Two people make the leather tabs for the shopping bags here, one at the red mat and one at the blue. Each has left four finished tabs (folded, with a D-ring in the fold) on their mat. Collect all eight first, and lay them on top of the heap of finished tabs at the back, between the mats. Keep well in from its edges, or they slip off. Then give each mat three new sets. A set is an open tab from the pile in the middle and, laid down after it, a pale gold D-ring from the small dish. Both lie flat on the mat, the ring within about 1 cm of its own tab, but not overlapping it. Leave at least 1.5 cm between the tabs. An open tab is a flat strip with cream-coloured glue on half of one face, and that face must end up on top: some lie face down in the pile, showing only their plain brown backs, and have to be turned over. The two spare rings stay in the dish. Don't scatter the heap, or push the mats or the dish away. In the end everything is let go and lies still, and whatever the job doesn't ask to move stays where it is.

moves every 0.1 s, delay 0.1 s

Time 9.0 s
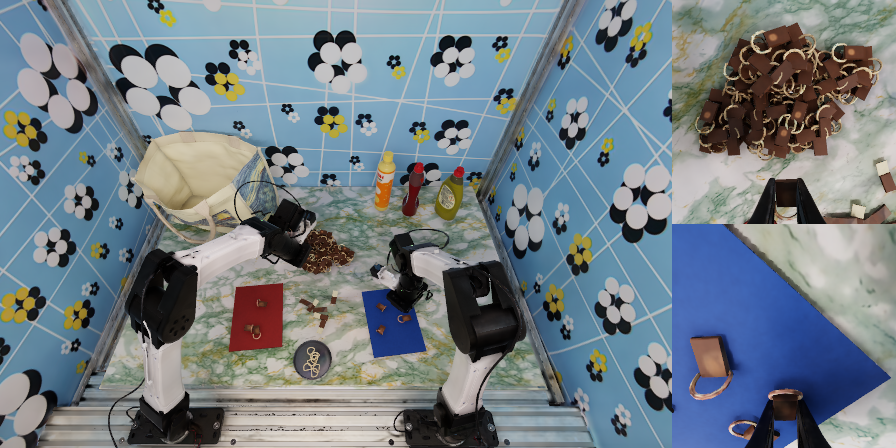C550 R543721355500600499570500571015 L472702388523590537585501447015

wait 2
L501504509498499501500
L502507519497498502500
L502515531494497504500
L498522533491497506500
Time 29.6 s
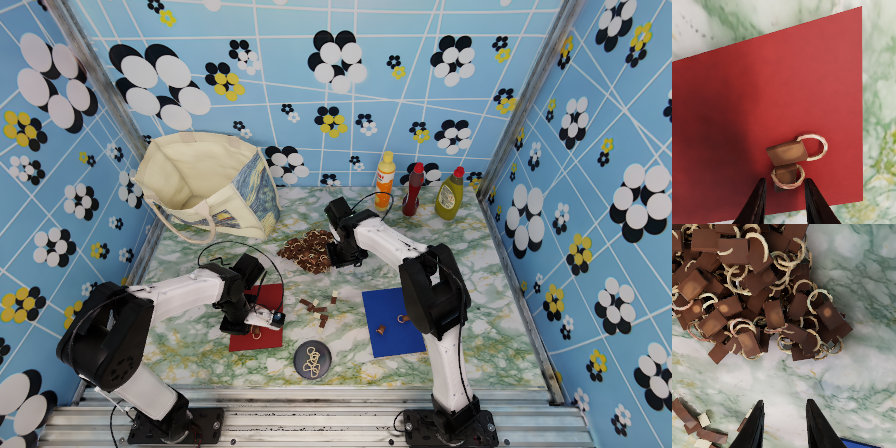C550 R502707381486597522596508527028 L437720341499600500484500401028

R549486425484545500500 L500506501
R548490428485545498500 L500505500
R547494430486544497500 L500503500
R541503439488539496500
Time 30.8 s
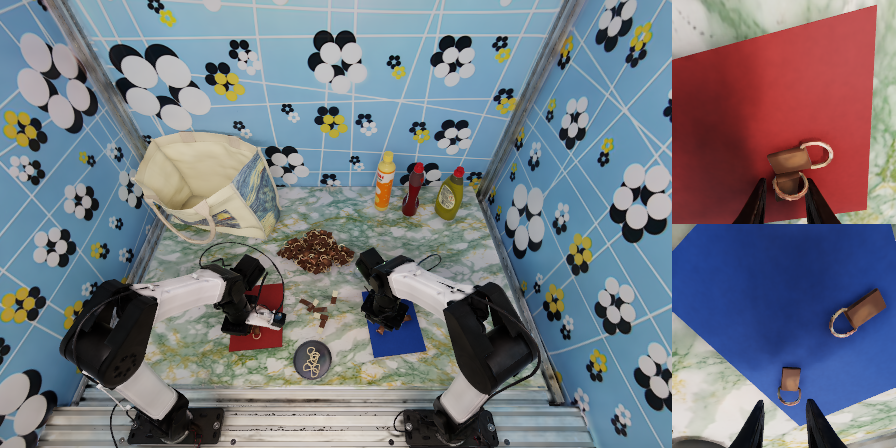C550 R525714340498600498587501450028 L437721341499600500486500401028

R506498498
R507498497
R507498497
R507497497
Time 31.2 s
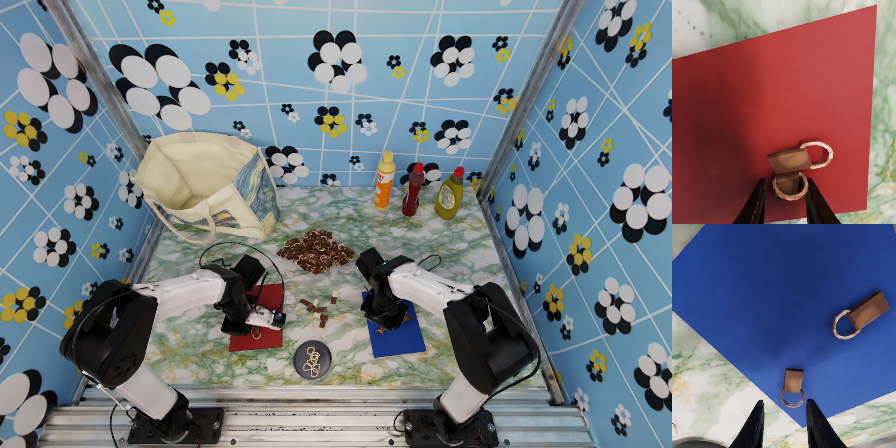C550 R525714340498600499586501449028 L437721341499600500486500401028

R505496498
R504496498
R503497499
R502499499
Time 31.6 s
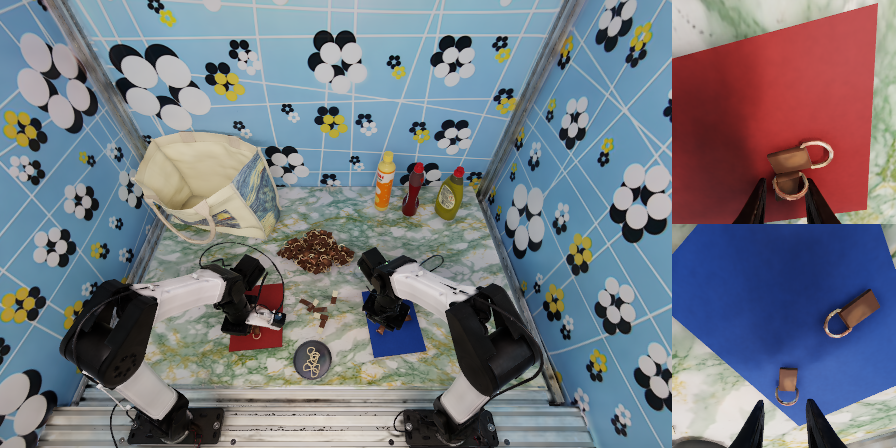C550 R526714340498600499586501448028 L437721341499600500486500401028

hold
hold
hold
hold
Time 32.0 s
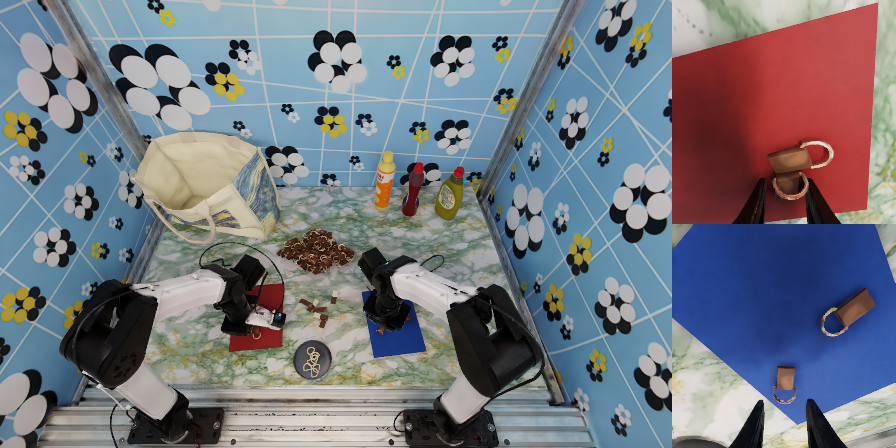C550 R527713339499600498586500448028 L437721341499600500486500401028

hold
hold
R499503500 L500500500499501500481
R499505500 L500500500499501500481
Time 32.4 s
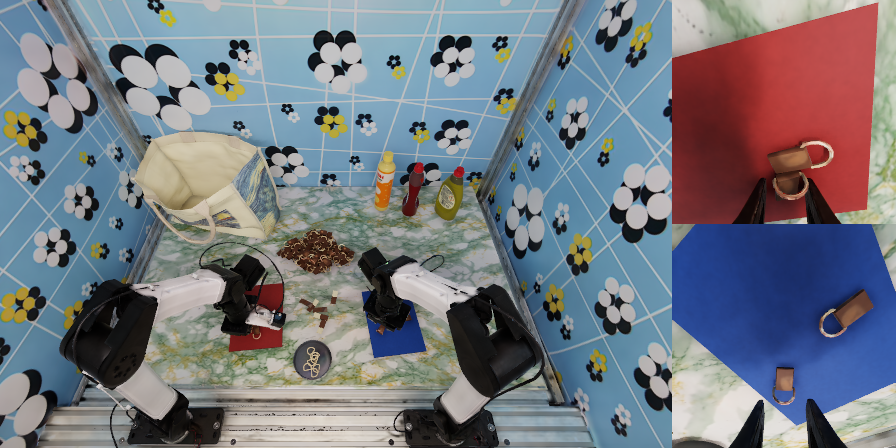C550 R527713339499600499585500448028 L437721341499600500486500401024

R498510500 L500499500500501500490
R496514502501501500500
R496518503
R496521504
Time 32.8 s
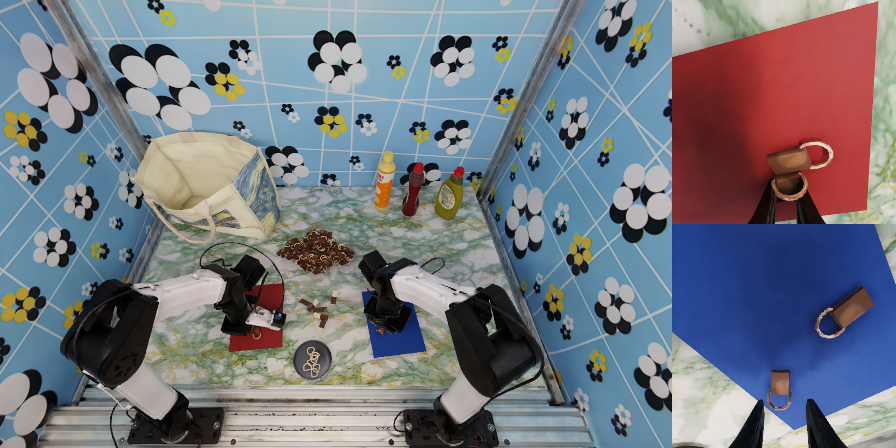C550 R527716339499600498585500447028 L437721341499600500486500401014

R496519504 L500499501500500500506
R496515504
R495510505
R496507504
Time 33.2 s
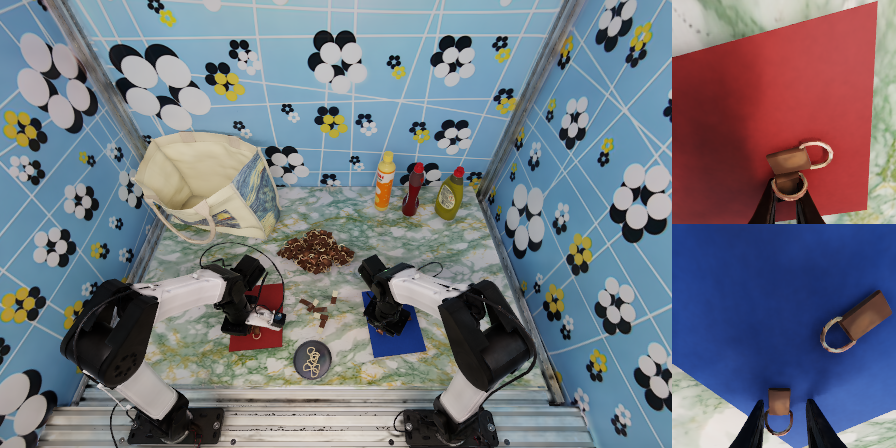C550 R527720339500600499584500446028 L437721341499600500486500401014

R497506503
R497506501
R498506501
R498506501
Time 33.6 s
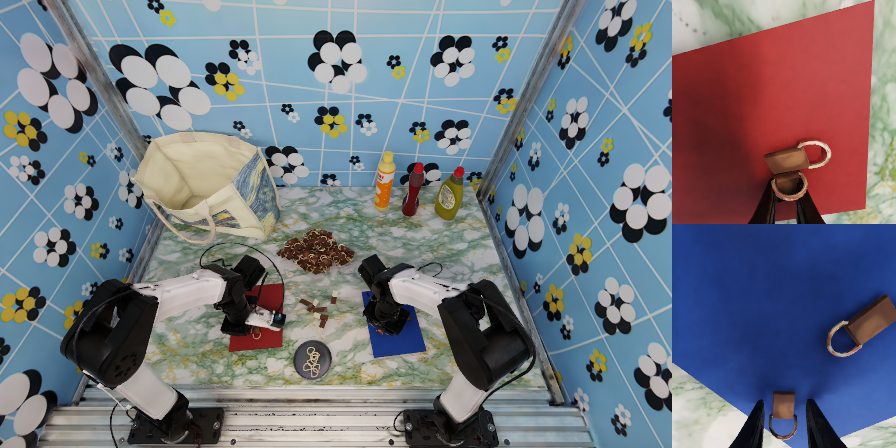C550 R527720339499600500584501446028 L437721341498600499486499401014

R498505500 L501499502
R498502500 L502499502
L501499502
L501499502
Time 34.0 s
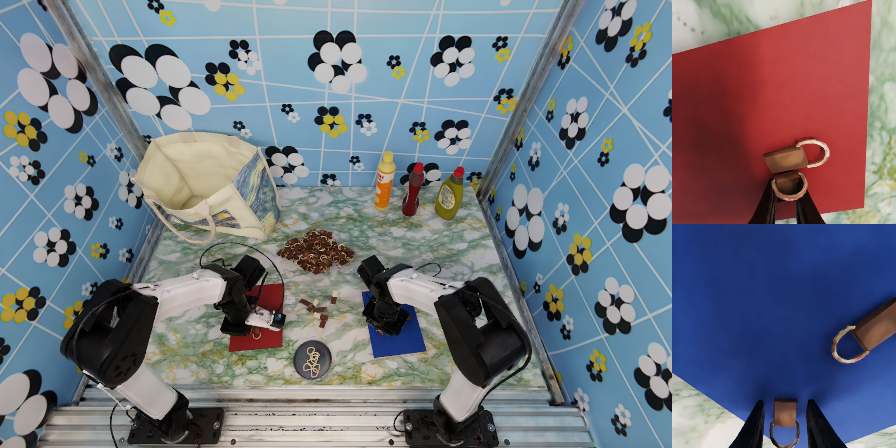C550 R527721340499600499584500446028 L437721341498600499486499401014

hold
hold
hold
R500500500500500500481 L501494501
R500500500500500500481 L501489501
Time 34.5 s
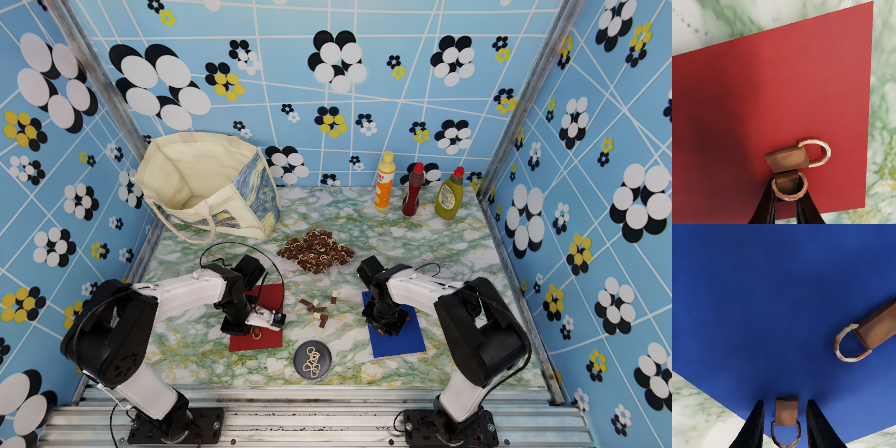C550 R527721339499600499585500447024 L437721341498600499486499401014

R500500500500500500490 L502478503501499499500
L502469504501497499500
L508467515503490498500
L513470525504483497500
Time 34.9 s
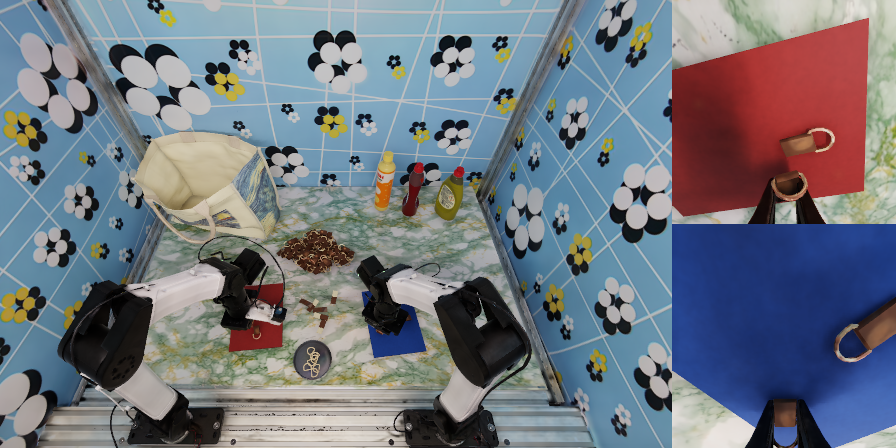C550 R527721339499600499585500447014 L438715344499600501487501401014

R500500500500500500506 L520481539505473495500
L525493549505465493500
L531502560506457490500
L536503570508452487500
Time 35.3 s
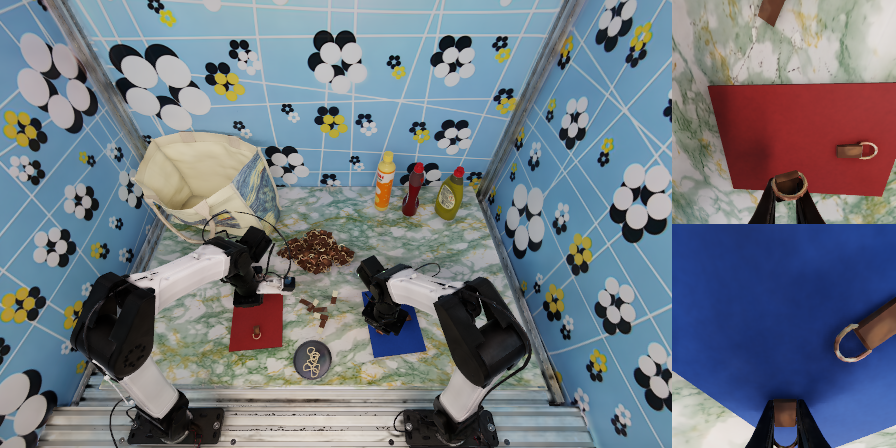C550 R527721339499600499585500447014 L445708358503600508511508401014

L540499579510449484500
L542497583511448481500
L540497579510450480500
L538498573508453480500
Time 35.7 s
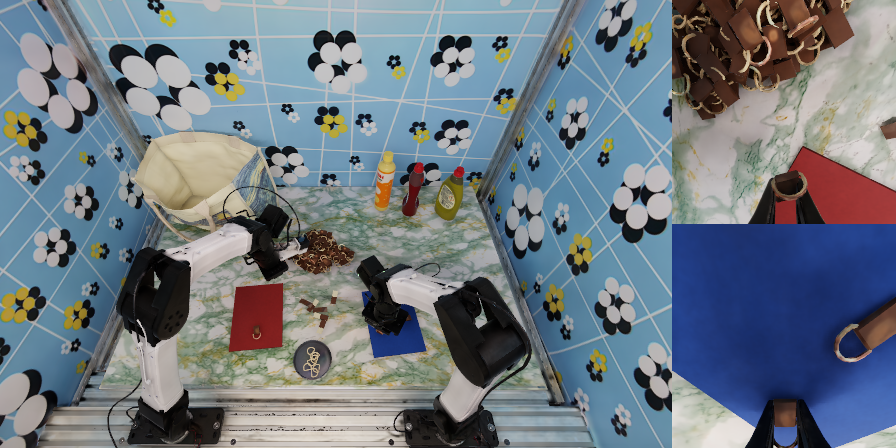C550 R527721339499600499585500447014 L457709382509597520555512418014

L532501561506460481500
L527503551505466483500
L517507533503476487500
L512509523502483491500
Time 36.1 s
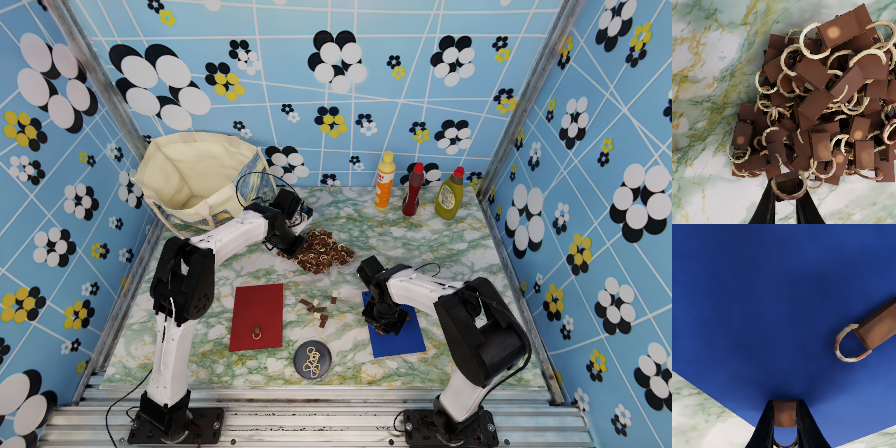C550 R527721339499600499585500447014 L466710400515594531583505444014

L507509513502490494500
L507509510503494495500
L506507509503497496500
L504509507502498497500
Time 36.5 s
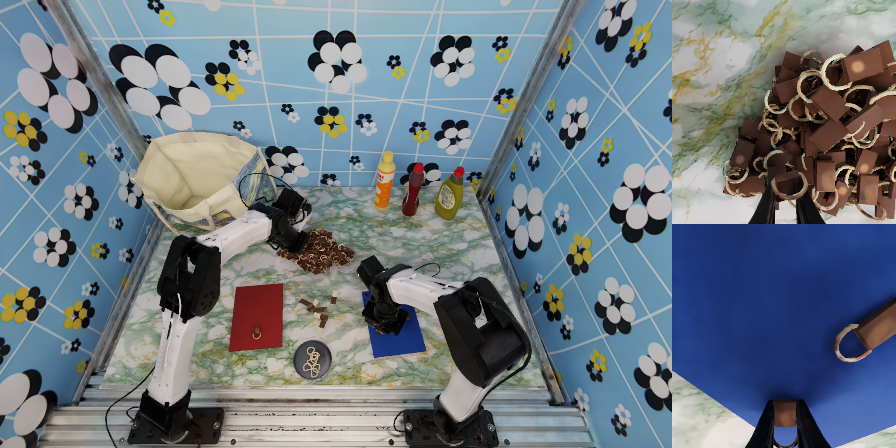C550 R527721339499600499585500447014 L467712403516593533588502453014

L503511504
L503512503
L503512502
L503511502
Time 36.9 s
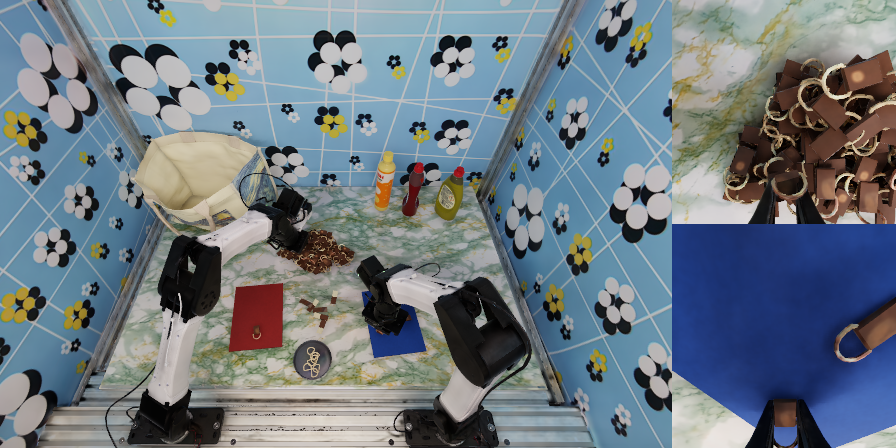C550 R527721339499600499585500447014 L468712404516593534588502453014

L502510501
L502510501
L502510501
L502510501
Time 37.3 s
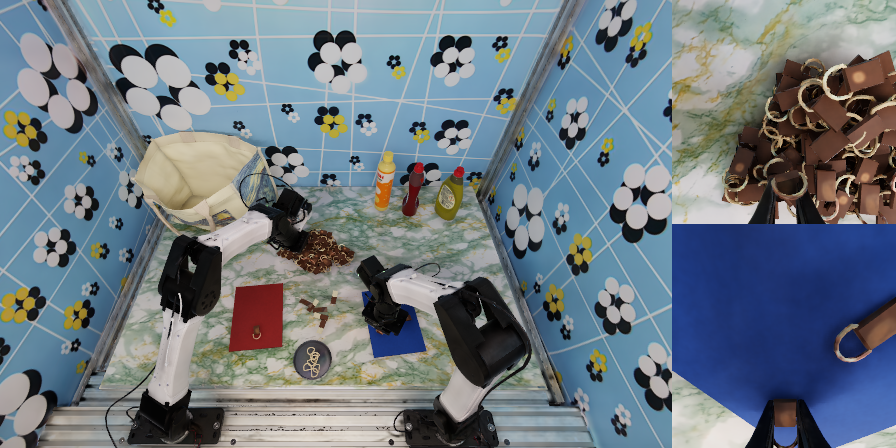C550 R527721339499600499585500447014 L468712404516593534588501453014

L502508501
L501505501
L501501501
hold
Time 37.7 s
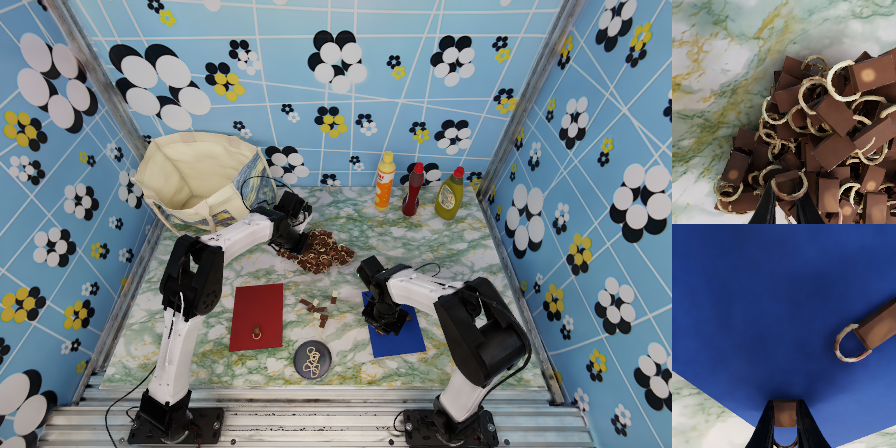C550 R527721339499600499585500447014 L468715404517593534589500454014

hold
hold
hold
R500494500 L500499500500500500514
